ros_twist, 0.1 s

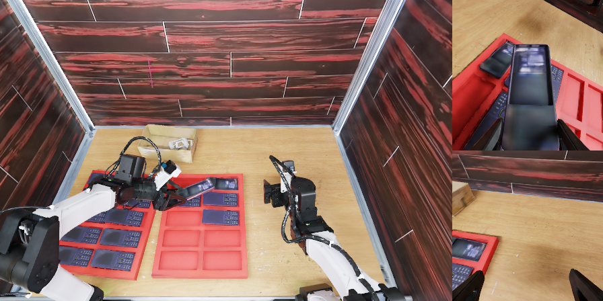R 348 -247 158, 90 15 -42, 17 -99 1, 88. L 318 81 127, 18 -82 -55, -88 -38 28, 53. Camera -109 -79 879, 63 1 -77, 0 -100 -1

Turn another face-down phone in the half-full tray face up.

right_twist: {linear: {x: -0.010, y: 0.037, z: 0.017}, angular: {x: -1.15, y: -0.51, z: 0.54}}
right_gripper: {position: 0.089}
left_twist: {linear: {x: -0.119, y: -0.079, z: 0.004}, angular: {x: -0.73, y: 1.19, z: 0.28}}
left_gripper: {position: 0.012}
